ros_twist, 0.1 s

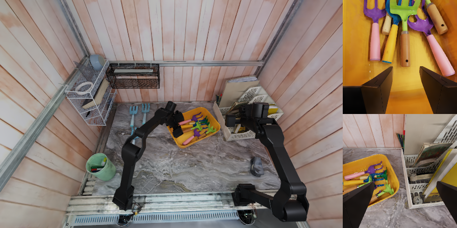R 349 -306 293, 79 1 -62, 1 -100 0, 86. L 423 2 98, 20 -51 -84, -95 -30 -4, 37. Camera -111 67 892, 63 -2 -77, -2 -100 0

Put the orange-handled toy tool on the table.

right_twist: {linear: {x: 0.000, y: 0.000, z: 0.000}, angular: {x: 0.00, y: 0.00, z: 0.00}}
right_gripper: {position: 0.086}
left_twist: {linear: {x: 0.072, y: -0.201, z: -0.227}, angular: {x: -0.07, y: 0.11, z: 0.01}}
left_gripper: {position: 0.037}
